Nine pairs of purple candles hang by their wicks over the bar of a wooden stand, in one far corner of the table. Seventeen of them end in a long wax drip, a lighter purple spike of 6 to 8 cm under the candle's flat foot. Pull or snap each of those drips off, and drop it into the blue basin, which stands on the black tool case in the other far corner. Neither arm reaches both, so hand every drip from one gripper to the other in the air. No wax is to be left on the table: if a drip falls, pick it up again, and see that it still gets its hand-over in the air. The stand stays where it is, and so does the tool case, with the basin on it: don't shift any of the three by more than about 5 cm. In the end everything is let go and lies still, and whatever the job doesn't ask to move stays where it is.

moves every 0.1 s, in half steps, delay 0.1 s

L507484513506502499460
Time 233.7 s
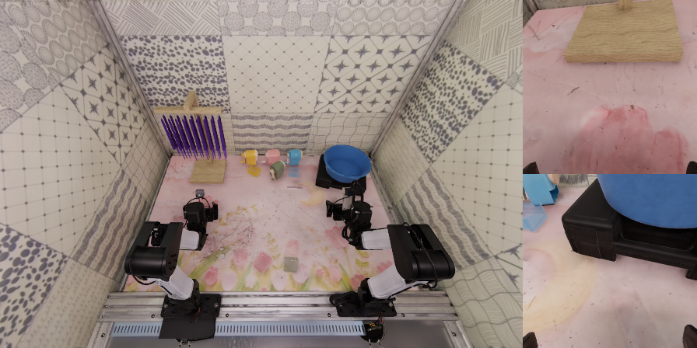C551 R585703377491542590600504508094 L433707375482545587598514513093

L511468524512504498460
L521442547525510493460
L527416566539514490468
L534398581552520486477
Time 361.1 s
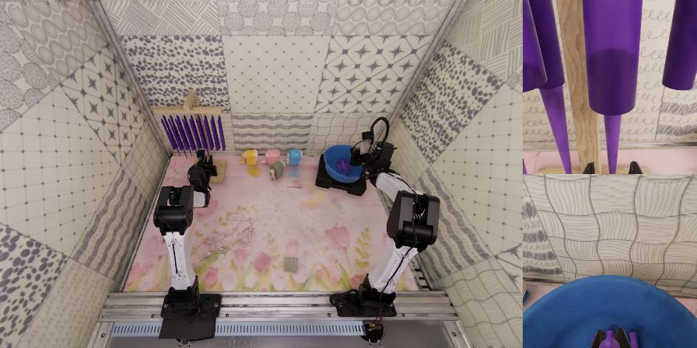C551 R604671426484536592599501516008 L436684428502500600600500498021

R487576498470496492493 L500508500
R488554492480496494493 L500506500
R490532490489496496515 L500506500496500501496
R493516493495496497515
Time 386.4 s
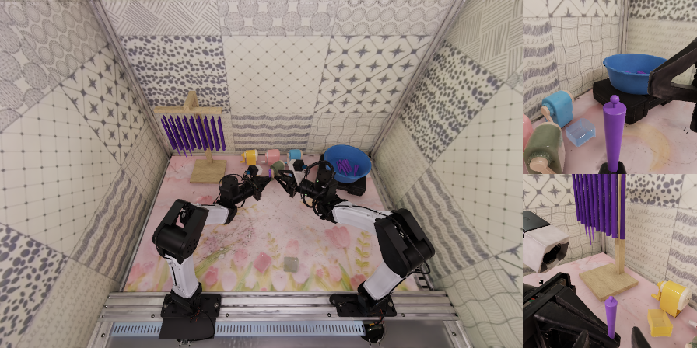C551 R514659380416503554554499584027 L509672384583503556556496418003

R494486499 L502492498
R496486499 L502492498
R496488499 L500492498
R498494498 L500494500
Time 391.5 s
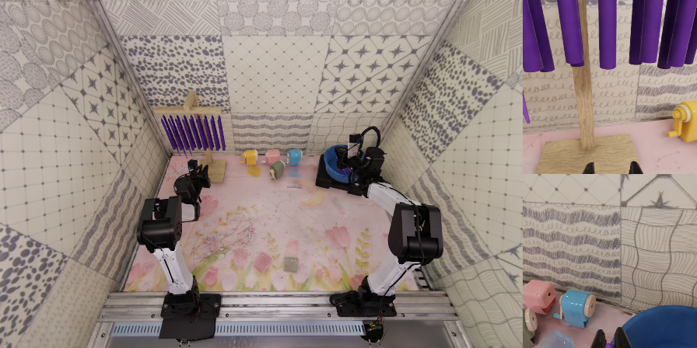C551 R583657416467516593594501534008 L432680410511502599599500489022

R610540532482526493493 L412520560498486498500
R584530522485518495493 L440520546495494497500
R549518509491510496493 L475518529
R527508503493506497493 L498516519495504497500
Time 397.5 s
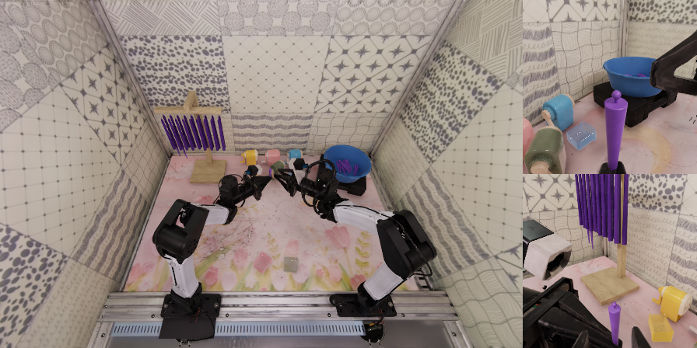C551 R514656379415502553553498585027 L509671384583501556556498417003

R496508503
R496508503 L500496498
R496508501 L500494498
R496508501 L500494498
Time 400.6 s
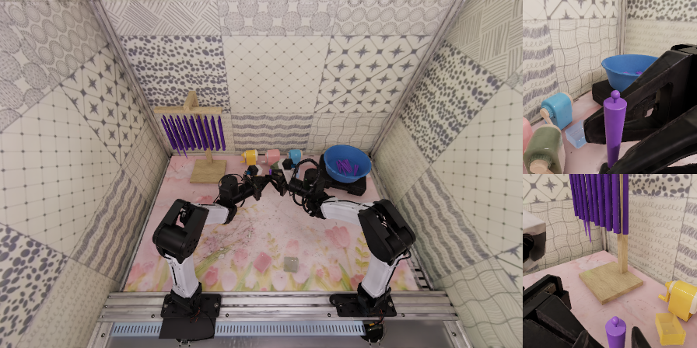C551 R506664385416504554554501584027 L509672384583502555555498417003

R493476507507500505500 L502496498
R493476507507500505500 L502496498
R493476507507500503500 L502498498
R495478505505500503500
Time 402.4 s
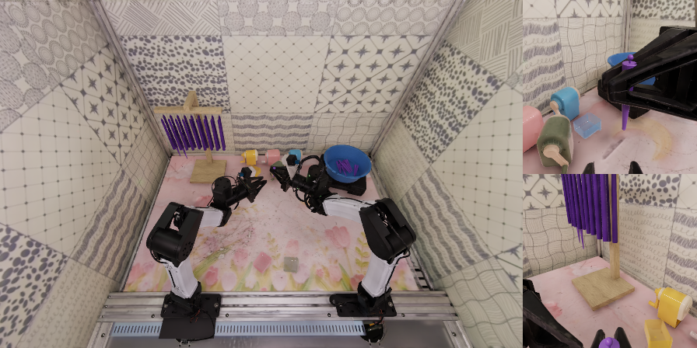C551 R512661390417502556556500583008 L500672383580502559559497420021

R657490551491530494493 L337514544502452500500
R661490544488536492493 L335514554502444500500
R663500542486542490493 L333514561502438500500
R663516544482546489493 L330514570504434499500
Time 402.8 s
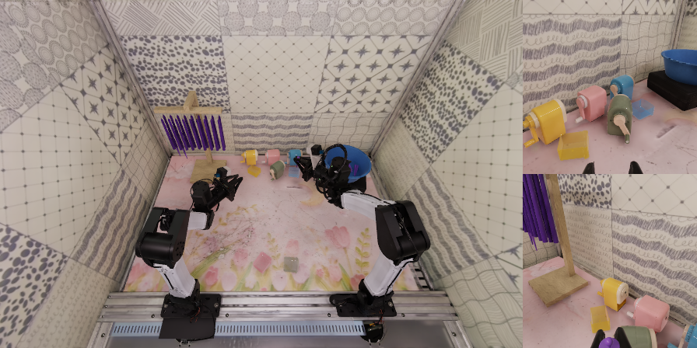C551 R537657401429504570570501571008 L474675389563503577577498437021

R666524547477550488493 L327520574502432500500
R671524551477552488493 L324534581500432500500
R675514554481554487493 L323540587496432499500
R675508554486554489493 L323532593498436498500
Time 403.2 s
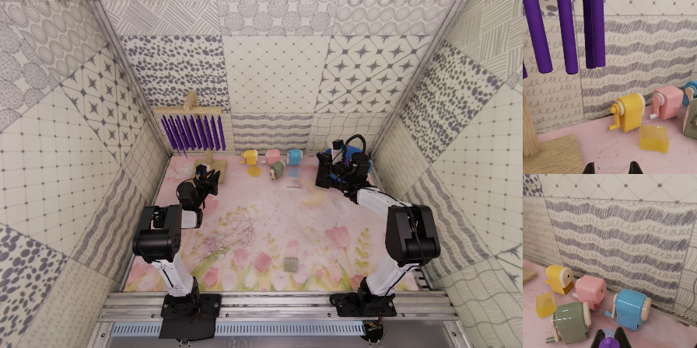C551 R563659409449513585586504551008 L448677399535501594594499465021

R675516554484552489493 L323526593500440500500
R660530550482544489493 L336528589500454498500
R648548549480538492493 L352534579498468498500
R613556535480528494493 L390538562493482497500
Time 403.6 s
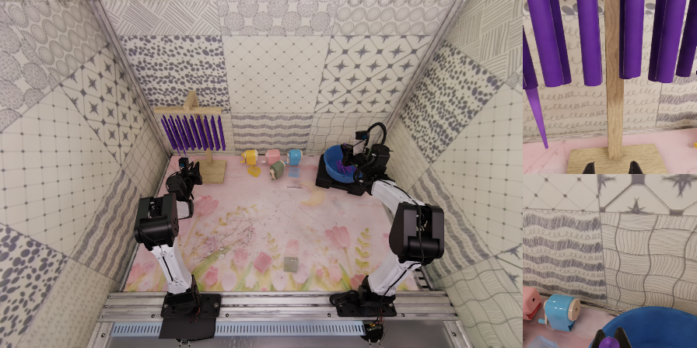C551 R589655418472517594596501528008 L422678413508499600600501492021

R584554524483518495493 L420540548491490496500
R547540513487510496493 L459540530491496496500
R528528507491506496493 L481538520491500496500
R515522503493504497493 L492540512491502496500
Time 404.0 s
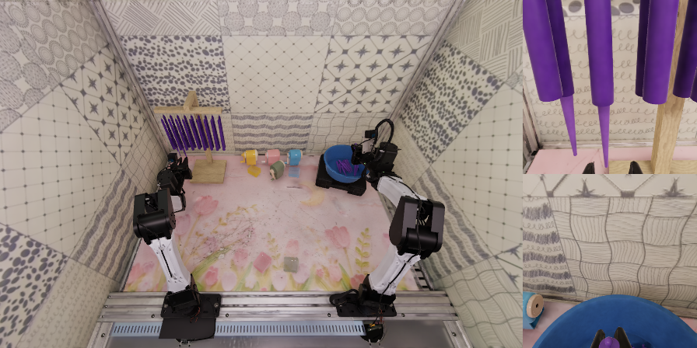C551 R601660422481523595598501520008 L410678419501498600600501499021

R513522502495504497493 L492536512491500496500
R513522502495504497493 L490534512491500496500
R513522502495504497493 L490536510491498496500
R513520502496502499493 L491532508493498495500
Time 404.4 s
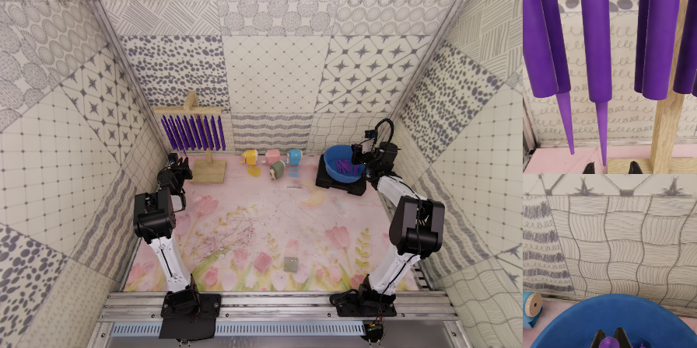C551 R601660422481523595598500519008 L410680420502499600600501498021

R511518502 L493522503495498497500
R508512500 L494506503
R502504500 L496496501
L498492500
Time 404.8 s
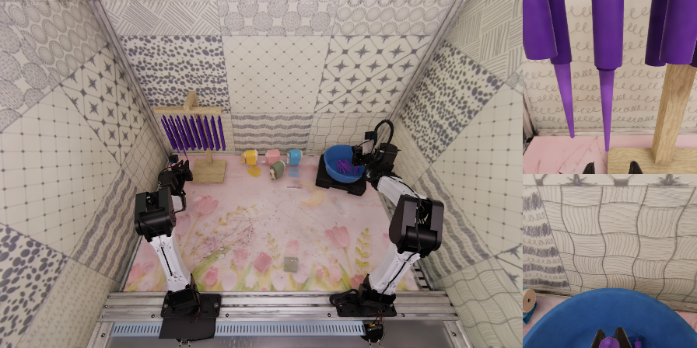C551 R603663422482525595598500518008 L409684420502502600600499498021

L500494500
L500496500
L500496500
L500496500
L500496500
L500496500
L500496500
L500496500
L500496500
L500496500
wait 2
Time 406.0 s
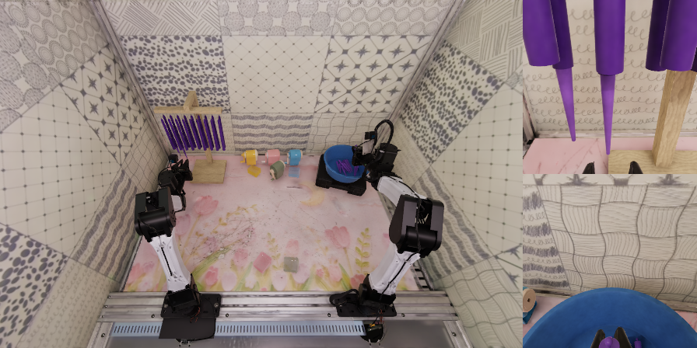C551 R603663422482525595598500518008 L409683420502502600600499498021

hold
R499518504491500498493 L498504519
R498540509485500497493 L495508536
R497568515470500494493 L495512550
R499592518460502492493 L499524549494502499500
R495602517456502492493 L504530532491502498500
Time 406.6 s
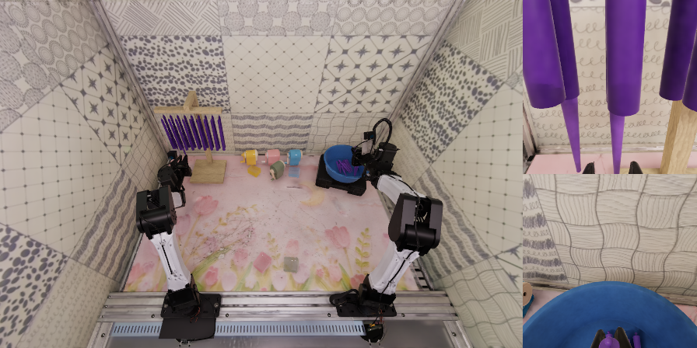C551 R603667424483532593598500518008 L407681426501498600600500499021

R492602512458500492493 L505530515489500496500
R493580503468498494493 L509530504489500496500
R495556497481498496493 L509528504491500498500
R495534495489500498515 L511526504491502498496
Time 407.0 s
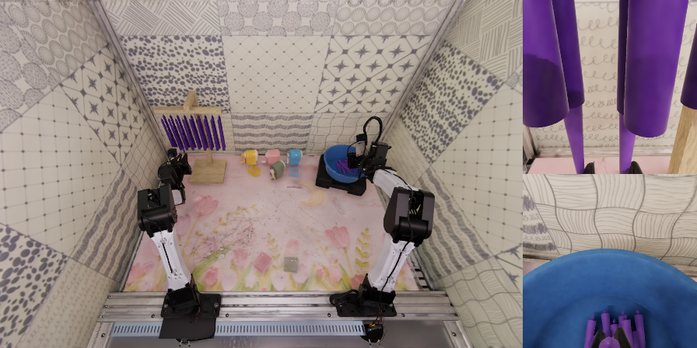C551 R603679426485548586599500517008 L406682428501499600600500499021

R496520499496500499515 L511524504491502498500
R496516499496498499512 L509522502493502497480
R494514499 L506516501496502499482
R487500494496498499506 L502508500498500498494
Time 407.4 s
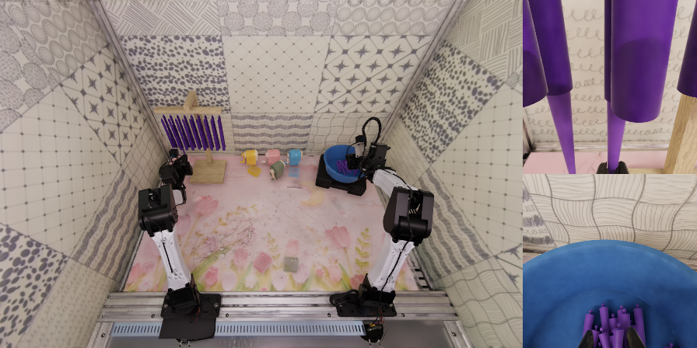C551 R604681426486550586599500517022 L407684429501501600600499499005

R478486492498498498506 L500508500
R462464481 L500518500
R445440470 L500528500
R423418452504494501500 L503534483
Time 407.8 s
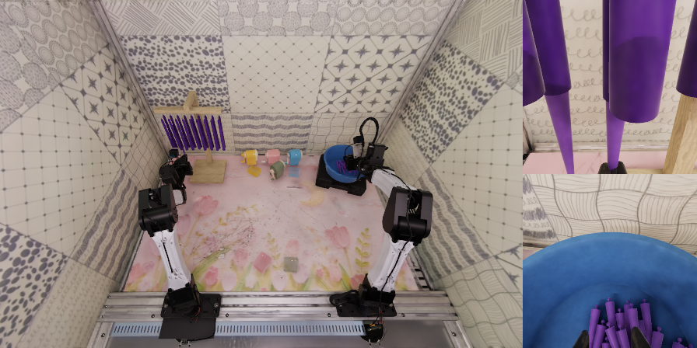C551 R601682425485553584598500517027 L407684429501500600600499499004

R411406438509492504500 L505542464
R400422426512484510500 L526542426494500499497
R395442422513476514500 L547538395491500498497
R392460425515470515500 L583494382498510500497
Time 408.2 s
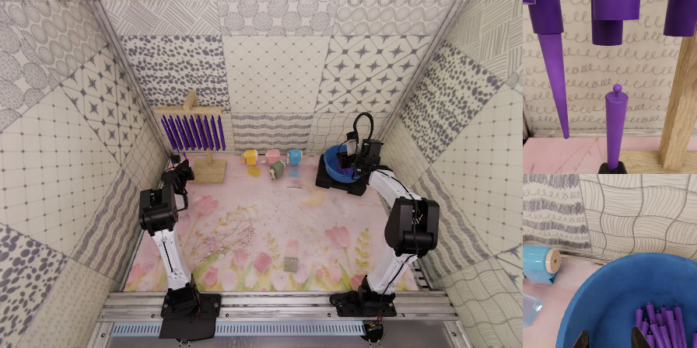C551 R586669417479548585597499524027 L410694422501506600600498499004

R384458429522462518500 L613414390517522505497
R376452430529456521500 L635370411530534506497
R372444429533454522500 L650376420529544505497
R372440429535452524500 L660402430523552504497
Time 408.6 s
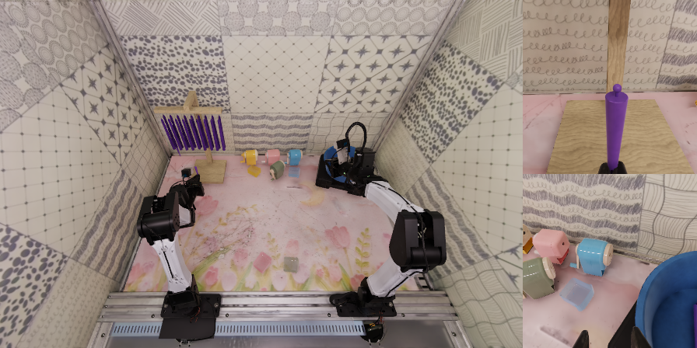C551 R570667405462542583592504540027 L428693405512510599599496488004

R370440429537450523500 L668426431517558503497
R370444429537450525500 L673434436513562502497
R370448429537450525500 L673436438513564502497
R370450427535452524500 L674438442510564500497
